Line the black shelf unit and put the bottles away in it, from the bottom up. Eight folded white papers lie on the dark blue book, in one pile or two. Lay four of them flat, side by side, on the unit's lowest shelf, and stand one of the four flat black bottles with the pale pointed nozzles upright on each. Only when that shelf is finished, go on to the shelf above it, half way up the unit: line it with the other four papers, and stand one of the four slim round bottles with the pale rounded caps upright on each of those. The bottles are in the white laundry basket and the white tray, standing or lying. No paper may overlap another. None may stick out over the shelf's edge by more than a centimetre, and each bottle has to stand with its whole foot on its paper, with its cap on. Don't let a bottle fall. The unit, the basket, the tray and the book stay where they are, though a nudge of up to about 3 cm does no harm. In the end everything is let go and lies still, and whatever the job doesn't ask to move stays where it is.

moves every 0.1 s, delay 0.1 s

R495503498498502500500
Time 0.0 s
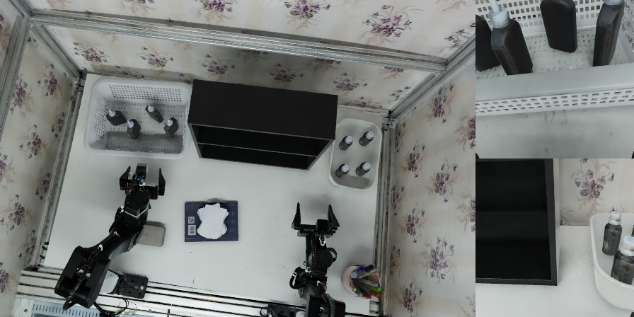C577 R555841288504510599600502496095 L417853318499542591599513496095

R489507495495504501500
R478509493493505501500
R472508490493506502500
R470507491493507502500
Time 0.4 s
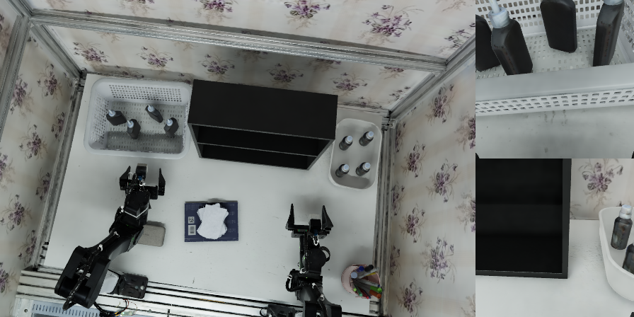C577 R549842287503514599600501497095 L417853318499542591599513496095

R471507493492509503500
R472506494492510503500
R472502495493510503500
R472500495493510503500
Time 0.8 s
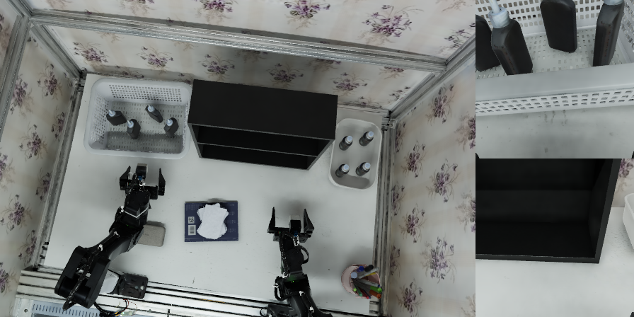C577 R534844285503522598600502497095 L417853318499542591599513496095

R472501494493510503500
R471506493492510502500
R471511492491510501500
R471512491491509501494
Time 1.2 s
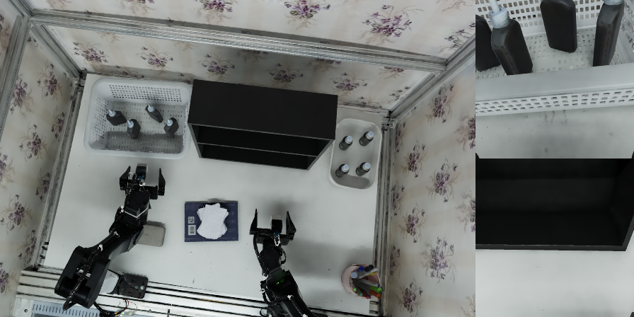C577 R520844283504528596600503495095 L417853318499542591599513496095

R471512490491509500494
R471509490492509500495
R470507490493509500500
R470507490494509500500
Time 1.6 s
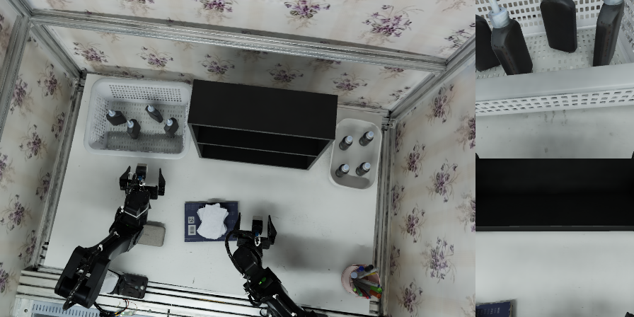C577 R507846280506536593600502492089 L417853318499542591599513496095

R470508489494509500500
R470508489494508499500
R470507488494508499500
R471507488494508499494
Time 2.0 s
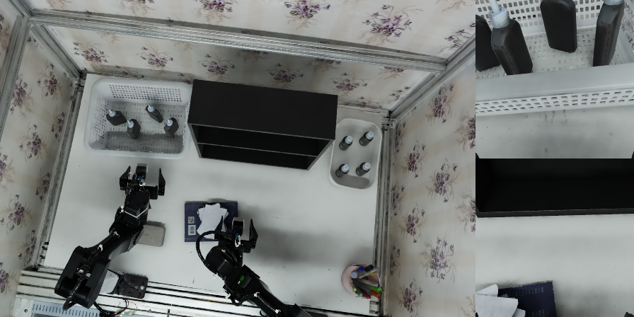C577 R493848277508542590599503490088 L417853318499542591599513496095

R471507487494508498494
R472507487495508498500
R476506488496507498500
R485504490497507497500
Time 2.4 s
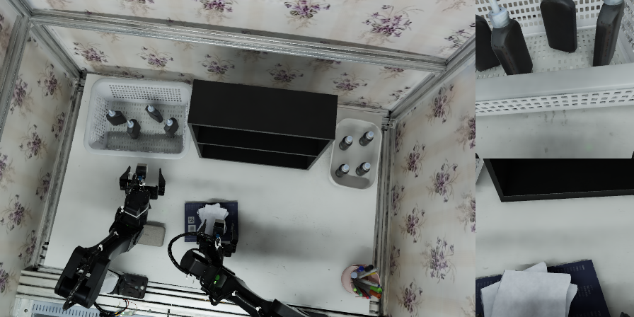C577 R479850273510548587599504487083 L417853318499542591599513496095

R490503492497507497500
R492502494497507497500
R492502494498506497500
R495503494498505496500
